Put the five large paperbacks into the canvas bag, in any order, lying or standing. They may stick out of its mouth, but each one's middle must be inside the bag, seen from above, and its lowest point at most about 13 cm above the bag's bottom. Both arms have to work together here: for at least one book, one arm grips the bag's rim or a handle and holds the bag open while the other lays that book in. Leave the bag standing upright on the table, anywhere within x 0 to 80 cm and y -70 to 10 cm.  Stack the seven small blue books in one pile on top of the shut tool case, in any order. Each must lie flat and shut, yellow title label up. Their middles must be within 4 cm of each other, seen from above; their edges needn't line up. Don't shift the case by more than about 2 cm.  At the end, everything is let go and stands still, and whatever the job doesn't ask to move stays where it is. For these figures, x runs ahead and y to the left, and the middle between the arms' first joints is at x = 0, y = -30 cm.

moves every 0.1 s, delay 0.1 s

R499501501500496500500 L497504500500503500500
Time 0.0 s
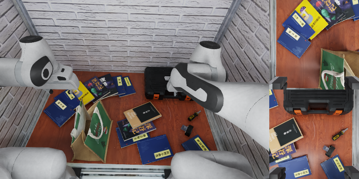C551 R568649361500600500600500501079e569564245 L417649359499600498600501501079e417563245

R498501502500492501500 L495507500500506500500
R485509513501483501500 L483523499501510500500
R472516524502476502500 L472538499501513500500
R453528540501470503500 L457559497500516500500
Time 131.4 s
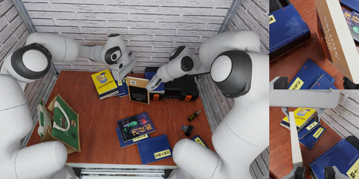C551 R532671405458582540558490581026e583571320 L497684421527595484446501416076e411592344

R496518487495500501500 L506499496e500502502
R496518487495500501500 L505500496
R496518488495499501500 L505500496
R496516490496499501500 L504500496
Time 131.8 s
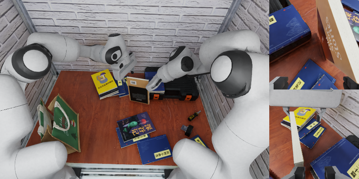C551 R532671404458582539558491581026e582571320 L497684421527595484446501416076e411593344

R497513495 L504500497
R497509499 L502500499
R498505502
R498502504
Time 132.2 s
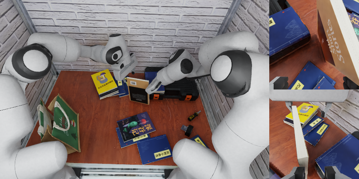C551 R532675401457583536558495582026e583571321 L499684420528594482445500416076e411593344

R499499504
R499498505
R500497505
R500498504
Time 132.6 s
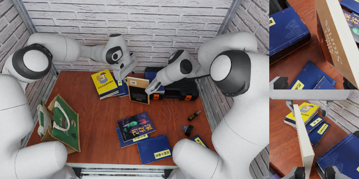C551 R531676401457583535558495582026e583572321 L499684420527595482445500416076e411593345

R501498502
hold
hold
hold
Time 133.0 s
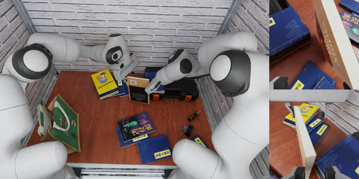C551 R531675402457583536558494582026e583572321 L498684420527595482445500416076e411593345

hold
R498500500 L503499498
R496501500 L505498497
R494501500500500501500 L508497496500500499500
R492502500 L509497494
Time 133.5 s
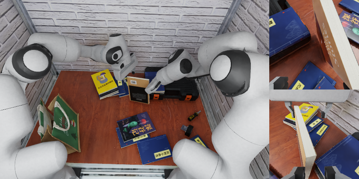C551 R531675402457583536557494582026e583572321 L499684420527595482445500416076e411593345

R492502499501498501500 L511497493
R492503498 L512497492
R493503497500497501500 L513496490
R494504495500497502500 L514496489
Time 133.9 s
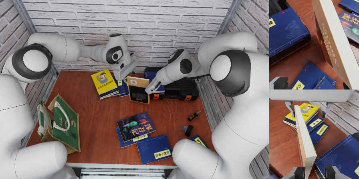C551 R531675402457583536556493583026e583572322 L499683420527595482445501417076e411593345

R496503495500497502500 L512498489
R499503494500497502500 L507500490
R503502494500497501500 L504502491
R504502493500497501500 L503502491
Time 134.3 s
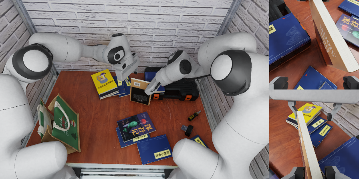C551 R530676401455582535553494584026e584573323 L503682418528594482444501417076e412593345

R504502492500497501500 L503501491
R504502491499497501500 L504501490
R504503489499496501500 L504500490500497500500
R504503489499496500500 L503500490500497500500
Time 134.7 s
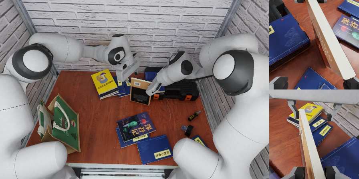C551 R531677401454582534551493586026e586574323 L503682417528594481443500418076e412593345

R503503488499496500500e504499497 L503500491500497500500
R504502488499496500500 L503500491
R504502488499496501500 L503500491
R505502488498497501500 L503500490
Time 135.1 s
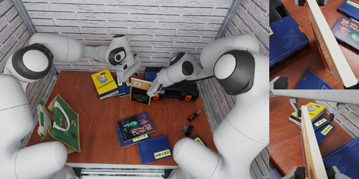C551 R532678400453582533547492588026e587574323 L504682416528594481443500418076e412593344

R505502488498497502500 L503500489501497500500
R504502488498497502500 L504500488501497500500
R503503489499497502500 L505500487501497500500
R502502489499497502500 L504500487501497500500
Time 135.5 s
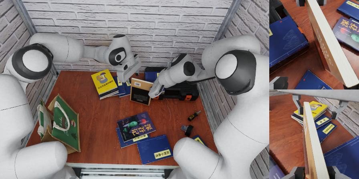C551 R533679399453582531545492589026e588575323 L505682415528594480443500418076e412593344

R502502488499497501500e504500498 L504500488501497500500
R502502488498497501500e503499498 L503500488501497500500
R502502488498497501500 L503500488501497500500
R503502489498497501500 L503500487501497500500
